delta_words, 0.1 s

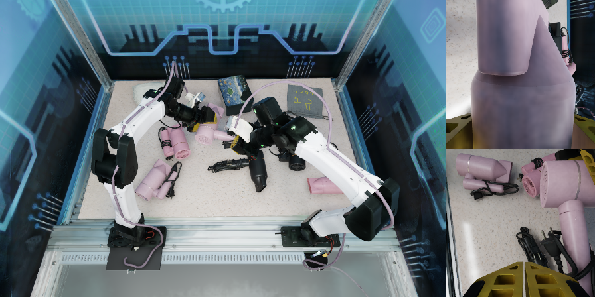R 35 704 411, -66 73 19, 28 0 96, 0. L -53 766 542, 80 60 1, 60 -79 -16, 66. Camera 943, 0 87 50, 100 0 0

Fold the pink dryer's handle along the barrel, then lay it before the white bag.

R right 8 down 14 near 3 tipnear 2 cw 2 tipright 3 L tipaway 0 close 40
